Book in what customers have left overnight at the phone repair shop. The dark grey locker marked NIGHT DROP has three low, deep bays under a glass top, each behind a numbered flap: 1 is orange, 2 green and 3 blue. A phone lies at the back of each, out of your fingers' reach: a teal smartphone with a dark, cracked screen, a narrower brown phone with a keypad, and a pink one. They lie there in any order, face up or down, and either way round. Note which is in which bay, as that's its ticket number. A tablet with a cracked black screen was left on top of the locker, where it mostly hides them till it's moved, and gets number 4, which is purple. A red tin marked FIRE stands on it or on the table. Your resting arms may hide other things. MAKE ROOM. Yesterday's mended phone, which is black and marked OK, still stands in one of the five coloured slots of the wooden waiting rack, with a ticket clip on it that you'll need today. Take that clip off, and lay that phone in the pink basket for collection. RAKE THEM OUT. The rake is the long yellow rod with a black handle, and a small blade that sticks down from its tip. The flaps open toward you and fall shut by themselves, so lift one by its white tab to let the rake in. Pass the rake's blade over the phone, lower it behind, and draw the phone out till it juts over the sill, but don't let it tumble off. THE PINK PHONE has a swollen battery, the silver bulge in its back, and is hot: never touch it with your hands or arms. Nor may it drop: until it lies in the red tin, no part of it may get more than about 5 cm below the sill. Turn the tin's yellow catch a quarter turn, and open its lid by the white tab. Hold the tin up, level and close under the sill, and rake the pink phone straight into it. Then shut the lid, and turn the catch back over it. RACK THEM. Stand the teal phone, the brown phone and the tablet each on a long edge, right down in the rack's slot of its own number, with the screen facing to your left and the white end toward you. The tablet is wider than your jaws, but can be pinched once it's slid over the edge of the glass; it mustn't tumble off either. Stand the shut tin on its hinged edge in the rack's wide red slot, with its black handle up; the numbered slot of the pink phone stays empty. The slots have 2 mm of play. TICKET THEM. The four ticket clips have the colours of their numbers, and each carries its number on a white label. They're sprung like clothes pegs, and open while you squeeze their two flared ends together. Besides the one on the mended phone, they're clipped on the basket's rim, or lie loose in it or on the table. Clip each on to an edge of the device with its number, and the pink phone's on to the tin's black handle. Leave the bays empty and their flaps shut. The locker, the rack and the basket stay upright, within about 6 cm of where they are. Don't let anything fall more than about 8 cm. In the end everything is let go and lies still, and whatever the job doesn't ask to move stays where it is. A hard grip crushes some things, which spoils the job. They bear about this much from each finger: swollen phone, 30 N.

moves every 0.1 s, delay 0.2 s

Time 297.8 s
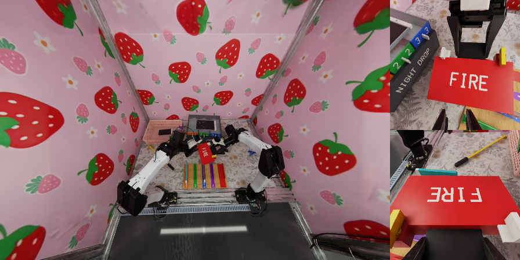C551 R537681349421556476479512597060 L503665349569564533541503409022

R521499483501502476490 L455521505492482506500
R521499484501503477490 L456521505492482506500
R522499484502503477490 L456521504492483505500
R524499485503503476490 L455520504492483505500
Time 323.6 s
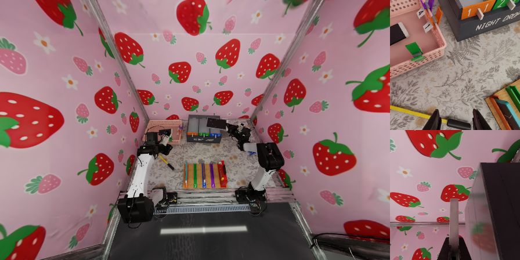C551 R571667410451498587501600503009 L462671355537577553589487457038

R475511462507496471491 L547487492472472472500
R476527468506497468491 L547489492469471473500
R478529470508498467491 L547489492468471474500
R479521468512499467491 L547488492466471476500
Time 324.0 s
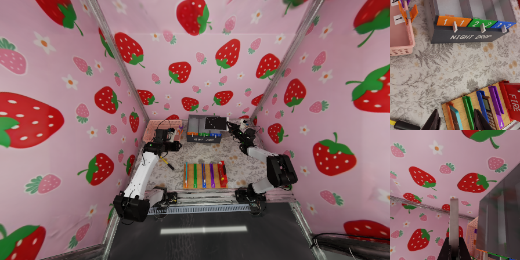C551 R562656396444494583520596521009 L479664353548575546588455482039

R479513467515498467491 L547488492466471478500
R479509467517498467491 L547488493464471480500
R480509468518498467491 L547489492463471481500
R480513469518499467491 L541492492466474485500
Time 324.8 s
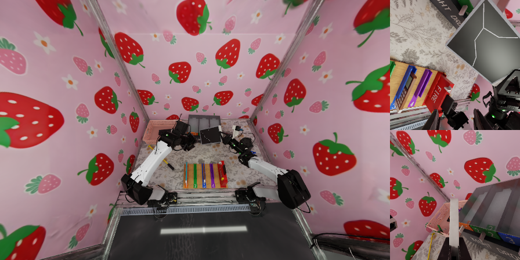C551 R546655372434496575560556557009 L508654351561574529556434549039

R480516471519499468491 L508504494488494498500
R481516471520500468491 L506505495492497499500
R481516471521500468491 L504505496494499500500
R481516472522500468491 L504505496495500501500
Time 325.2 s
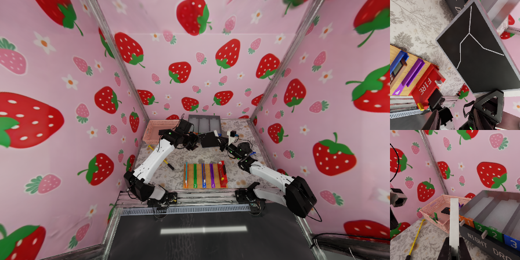C551 R538653360429495570567525570009 L510653350562574527549437560039

R481516473522501468491 L504505497496500501500
R481516473523501469491 L504505497496501501500
R482516473524501469491 L503505497497501501500
R485516478522501471491 L502503498
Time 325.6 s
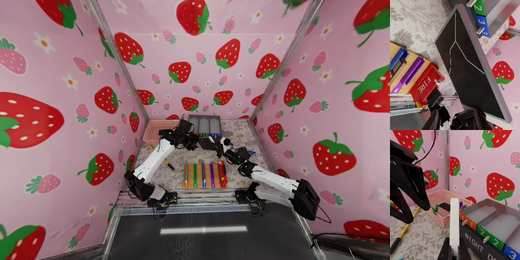C551 R529652348424496565565492575009 L511654350561575526548438562039

R488515482520502474491 L501501498
R491514487516502478491
R491513488512500482491 L502497502
R491512490508498486491 L502496504
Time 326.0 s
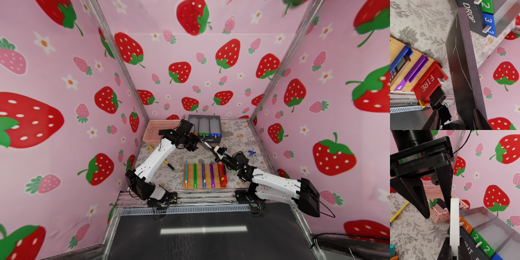C551 R526653342425497566562464569009 L510656348560577523550442564039

R491511491505496489491 L502496505503500499500
R491512492503495491491 L502496505503499499500
R491512492502495492491 L502496506503499499500
R491512492501495493491 L502496505
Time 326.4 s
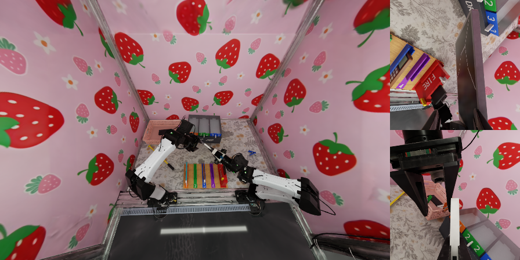C551 R526653341427497568562455565009 L511656348560577522550442564039

R491512492501495493491 L501497505
R490513492500494493491 L501497505
R491512492500494494491 L501497504
R491512492499494494491 L501497504
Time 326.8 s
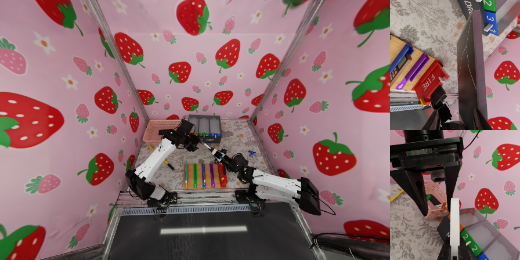C551 R526652342427497569562453563009 L511656348560576522550442564039

R491512492498494495491 L501497504
R491512492498494496491 L501497503
R491511493498494496491 L501497504
R492511493498495496491 L502496504
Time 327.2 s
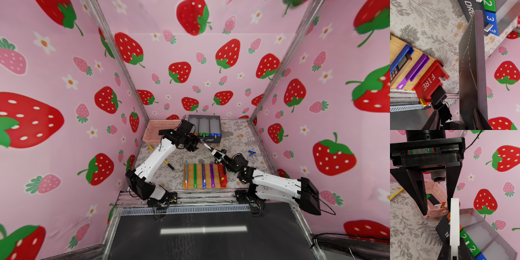C551 R526653341427497569561451563009 L511656348560577522550442564039

R493511493498495497491 L502496504
R493510494498495497491 L503496504502500498500
R494509494498495497491 L503495505502500498500
R494509494498495497491 L503495505503500498500
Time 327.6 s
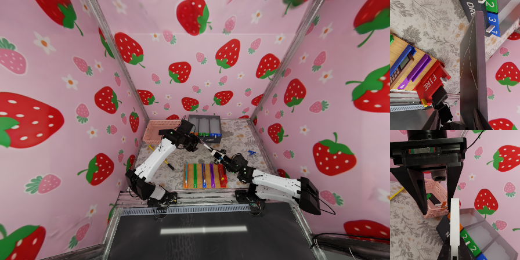C551 R525653341427498568560451563009 L510656348559577522551443565039

R494509494498495497491 L503495505503500498500
R494509494498495497491 L503495504503500498500
R494509494498495497491 L503495505502500498500
R494509494498495497491 L503496504502500498500
R494509494498495497491 L503495504503500498500
R494509494498495497491 L504495504503500498500
R494509494498495497491 L503495504502500498500
R494509494498495497491 L503495505502500498500
R494509494498495497491 L511499511502503499500
R494509494498495497491 L519501516501506500500
R494508494498495497491 L520501517501507500500
R492506491498493498491 L521502516502507499500
R488503487499491500491 L520502512502507498500
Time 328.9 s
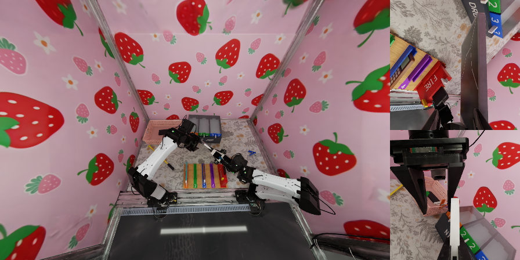C551 R527655343430500572562451561009 L512658350557580518553447566038

R486499485500489501491 L521501511503507497500
R485497484501488502491 L521499510504507496500
R484495483501487503491 L520499509503506496500
R483493482501486503491 L521499508503506496500
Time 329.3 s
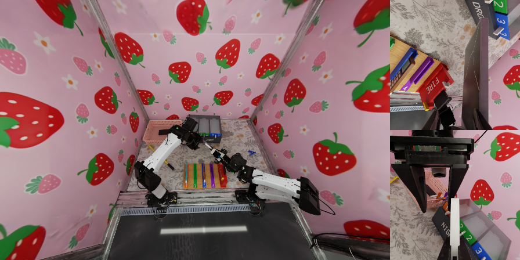C551 R528657344433504574563450559009 L513661352555582515556450566038

R483492481502486504491 L522500507503506496500
R482491481502485504491 L523501507503506496500
R481489480502484505491 L523500506503506495500
R481487480503484506491 L523499506503506495500
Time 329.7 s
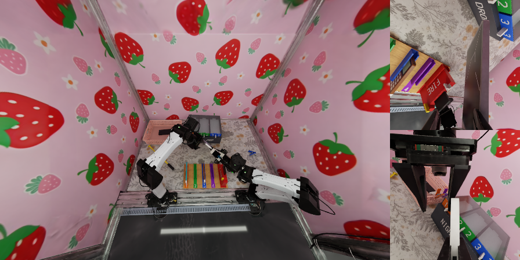C551 R529659345435506575563449559009 L514662353554583513558452566038

R480486479503484506491 L522498505503507494500
R479485479503484507491 L522497505504506494500
R479484478503483507491 L522496504504506493500
R479483478503483507491 L521495504504506493500
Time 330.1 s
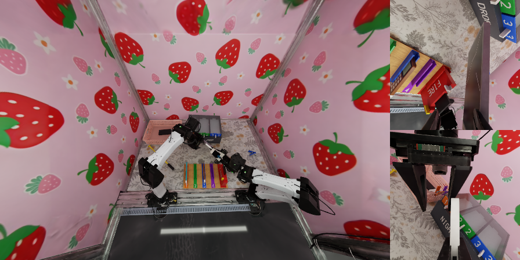C551 R529660346435508576563449559009 L515664353553584512559454567038

R479483478503483507491 L521495504504506493500
R479483478503483507491 L521495504504506493462
R479483478503483507491 L521495504504506493462
R481482480504485508491 L519498500502506495484
R484480483504487508491 L516500497500506496500
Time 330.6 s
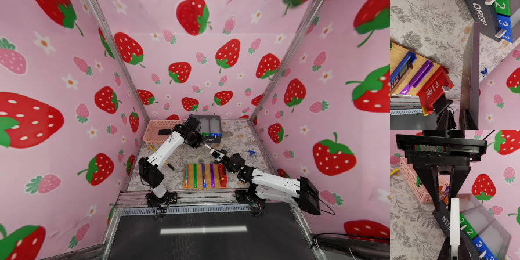C551 R528660344433509574560449561009 L516663355554583515558450565000

R483480483504487508491 L516500497500506496500
R483480483504487508491 L516500497500506496500
R484480483504487509491 L516499497500506496500
R484480483504487509491 L516499497500506496500
R484480483504487509491 L516499497500506496500
R484480483504487509491 L516499497501506495500
R484480483504487509491 L516499497501506495500
R484480483504487509491 L516499497501506496500
R484480483504487509491 L516499497500506496500
R484480483504487509491 L516499497501506495500
R484480483504487509491 L516499497501506495500
R484480483504487509491 L516499497501506495500
R484480483504487509491 L516499497501506495500
R484480483504487509491 L516499497501506496500
R484480483504487509491 L516499497501506495500
R484480483504487509491 L509489496503505494538
R484480483504487509491 L502479494506503492538
R483481482504486508491 L496468495509502490526
R480484479503483507491 L493457497513501486500
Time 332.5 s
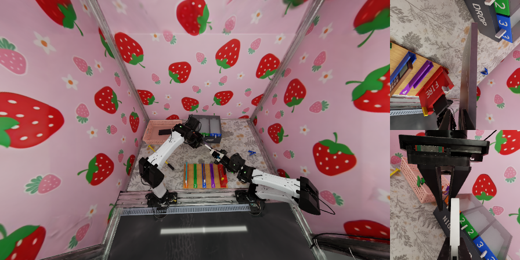C551 R529659345435507576563449559009 L515663354552584513559453566036

R481490479502484505491 L496464498511501488500
R483498481500486501491 L501474499508502490500
R486505484499488499491 L506484500506503492500
L501499492498503498500
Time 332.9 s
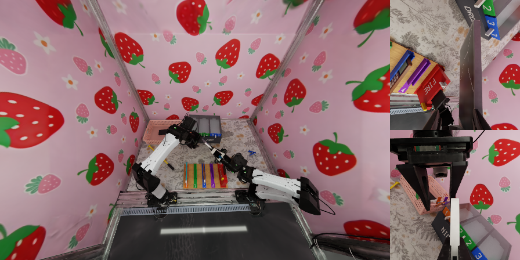C551 R524655340425501566557450565009 L513653355560576525553439560039

R503497503 L499503488496503499500
R515486519503512506491 L491514478490503504500
R519480524504516507491 L488518475488503506500
R519480524504516507491 L487519476488502507500
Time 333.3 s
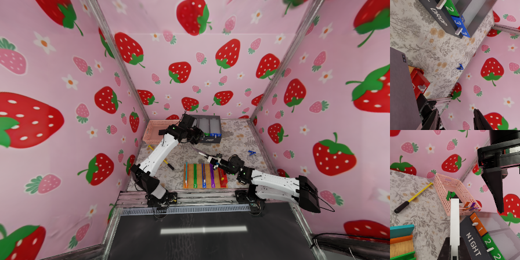C551 R519661333415509553542450576009 L517648359566568531548430553039

R517481521504515507491 L487520478489501508500
R514483516503513506491 L487520481490501508500
R511486512502510505491 L489518485491501507500
R509491509501508503491 L492514488493500506500
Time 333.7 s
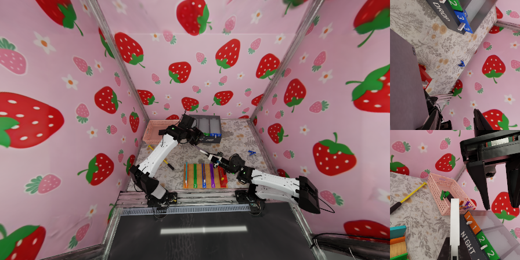C551 R521658336419504558549450572009 L516649356566570527549432555039

R506496507500505501491 L494509492495500504500
R503500504500503500491 L496506495496500503500
R501501502 L497504497
R501501502 L497504497
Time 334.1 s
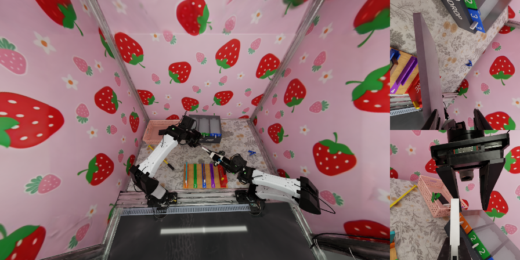C551 R523656338422501563554451568009 L514651354564573524552437558039

R501501502 L498503497
R501501502 L498503498
R501500502 L498503498
R501500502 L499502499
R501499502
R501499502
R501498502
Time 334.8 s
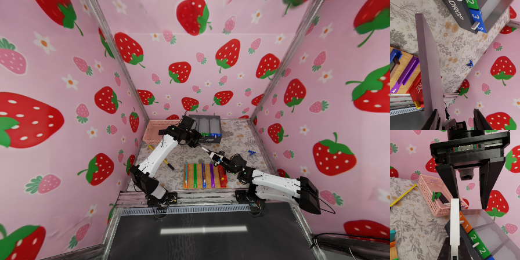C551 R523656338422502563554451569009 L514652353563574523552437558039

R501498502
R501498502 L501502500
R501498502 L501502500
R501498501 L501502501
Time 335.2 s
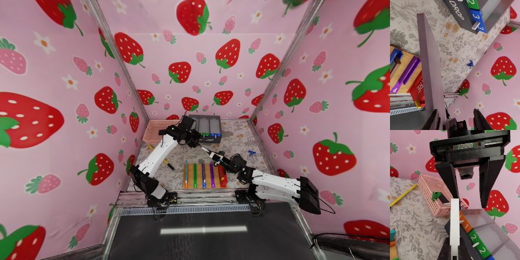C551 R523656338422503563554451568009 L514652353563574523552438558039

R501498501 L500502501
R500499501
R500498501
R500498501
R500498501
R500497501
R500497501 L502513498497499500500
R500497501 L504524496494498501500
R500497500 L504526495493497501500
R500492499 L505526494492498501500
R500486498503500505491 L507524493492498502500
R500485498503500505491 L508526492492499502500
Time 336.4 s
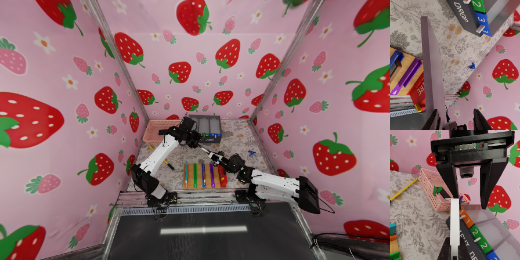C551 R523660339423508563552450569009 L514657354562575522551440561039

R500485498503500505491 L508526491492500503500
R500485498503499505491 L508528490491501504500
R500485498503499505491 L508528489490502505500
R499485498503499505491 L509530488490503506500
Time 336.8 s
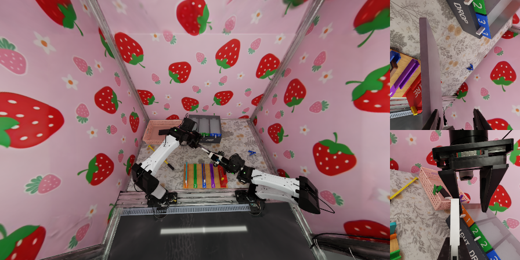C551 R523660339424508564553450569009 L515658356563574523549439562038

R499484497503499506491 L509530488490503506500
R499482498504499506491 L509529487490503506500
R499480498504499507491 L509526486490503505500
R499479499504499507491 L508524485491503505500
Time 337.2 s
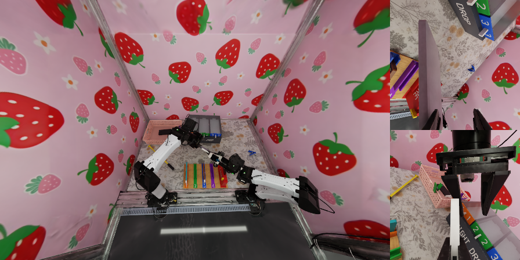C551 R523662339424510564552450569009 L517661357562576521550441564038

R499479499505499507491 L507522484491503505500
R499479499505499508491 L506521484491503504500
R498479499505499508491 L505521484491503505500
R498480499505499508491 L505521484491503505500
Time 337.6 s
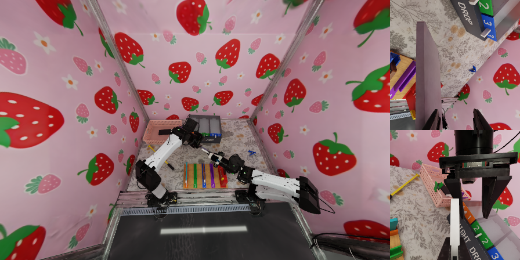C551 R523662339424510564551450569009 L517662357562576521550442564038

R499480500505499507491 L505521484491503505462
R499480500505500507491 L505520483491503504462
R499484500504500506491 L504515487494502503484
R499490502502501504491 L501510491496501502500
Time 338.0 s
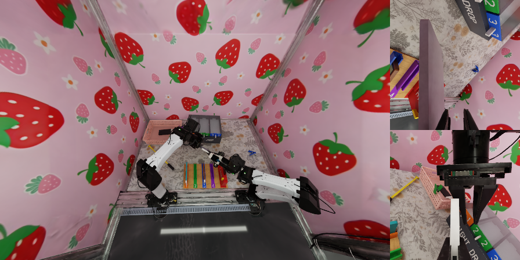C551 R523659338423507563552450569009 L519665355560578517552446566000

R499490503502501504491 L501510491496501502500
R499490503502501504491 L501510492497502502500
R500489503502501504491 L501510492497502502500
R500489503502501504491 L501510492497502502500
